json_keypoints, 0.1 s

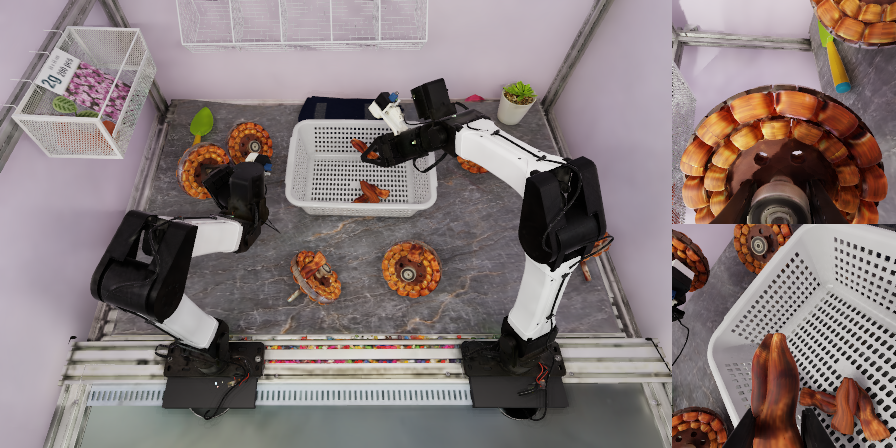R 403 -23 174, 22 75 -62, 62 -60 -50, 25. L 373 336 152, 72 66 -21, -11 -18 -98, 31. Camera -189 42 872, 51 1 -86, 0 -100 -2
{"right": {"points": [376.7, -113.0, 249.2, 388.9, -9.5, 185.6, 417.0, -36.7, 162.8]}, "left": {"points": [286.8, 256.9, 177.0, 370.4, 331.7, 127.3, 376.2, 341.0, 177.1]}}

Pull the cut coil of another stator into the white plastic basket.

{"right": {"points": [386.1, -113.6, 208.2, 401.1, -11.7, 143.8, 425.2, -34.7, 124.5]}, "left": {"points": [244.0, 286.2, 178.4, 314.1, 378.6, 145.9, 314.3, 383.1, 165.3]}}
